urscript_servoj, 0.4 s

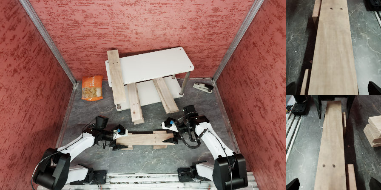R joints 9 73 47 -52 -57 -75, 199 -132 167, -2 84 -55, 100 1 -2, 92. L joints -20 78 32 -17 51 56, 193 91 97, -2 -83 -55, -100 1 2, 92. Camera -99 -18 1005, 56 0 -83, -3 -100 -2
servoj([0.1571, 1.2711, 0.8129, -0.8998, -0.9932, -1.3012]) # right
rq_move(3) # right
servoj([-0.3564, 1.3654, 0.5514, -0.2980, 0.8978, 0.9769]) # left
rq_move(2) # left

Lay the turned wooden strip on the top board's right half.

servoj([0.2302, 1.2286, 0.6319, -0.6170, -0.9593, -1.1158]) # right
rq_move(0) # right
servoj([-0.3449, 1.2932, 0.6081, -0.4241, 0.9038, 0.9803]) # left
rq_move(1) # left
